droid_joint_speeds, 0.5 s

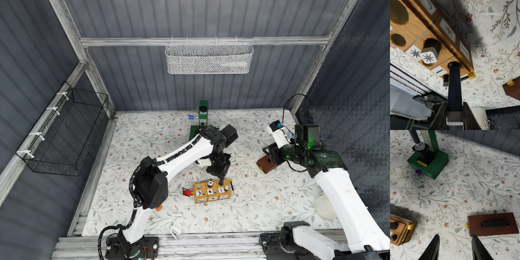R joints 2 61 61 -47 -16 -16, 296 -247 244, 64 30 -70, 42 -91 -1, 39. L joints -51 122 115 -77 18 -113, 230 -64 145, -18 -28 -94, 87 -50 -2, 17. Camera -122 54 880, 63 -1 -77, -2 -100 -1

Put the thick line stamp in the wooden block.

[0.00, 0.00, 0.00, 0.00, 0.00, 0.00, 0.57, -0.01, -0.10, -0.55, 0.52, 0.00, 0.00, 0.98]
